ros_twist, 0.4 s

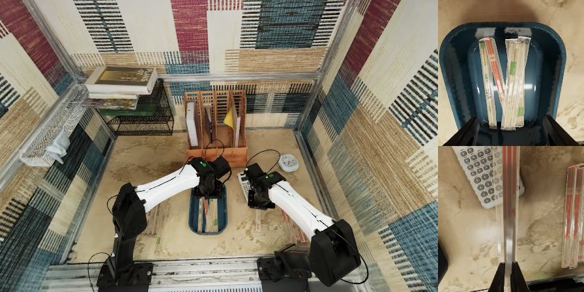R 218 -230 107, 12 -6 -99, -17 -98 3, 9. L 264 -21 117, 10 -4 -99, -4 -100 3, 69. Camera -112 -59 915, 63 -1 -77, -3 -100 -1

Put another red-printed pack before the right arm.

right_twist: {linear: {x: -0.012, y: -0.119, z: -0.016}, angular: {x: 0.02, y: 0.01, z: 0.07}}
right_gripper: {position: 0.000}
left_twist: {linear: {x: -0.001, y: 0.001, z: 0.001}, angular: {x: 0.02, y: 0.01, z: -0.01}}
left_gripper: {position: 0.070}
